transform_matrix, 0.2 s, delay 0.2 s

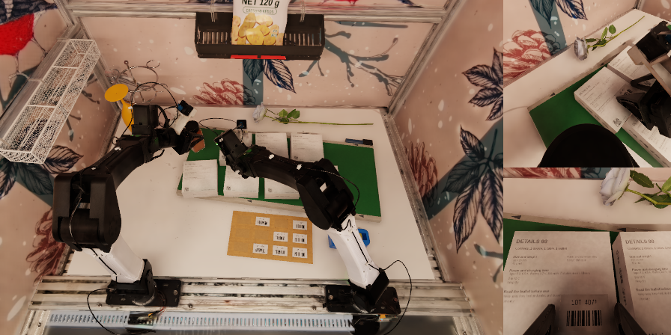R 462 49 80, 74 0 -67, 1 -100 2, 54. L 447 198 183, 60 -60 -53, -71 -71 1, 43. Camera -128 10 886, 54 1 -84, 3 -100 1
right matrix: 0.672 0.012 0.741 0.462 0.019 -1.000 -0.002 0.049 0.740 0.015 -0.672 0.080; gripper: 0.054
left matrix: 0.381 -0.706 0.597 0.447 -0.365 -0.708 -0.605 0.198 0.849 0.013 -0.528 0.183; gripper: 0.043

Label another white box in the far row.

right matrix: 0.624 -0.003 0.782 0.444 -0.031 -0.999 0.020 0.032 0.781 -0.036 -0.623 0.134; gripper: 0.053
left matrix: 0.380 -0.706 0.598 0.449 -0.363 -0.708 -0.605 0.189 0.851 0.013 -0.526 0.183; gripper: 0.000
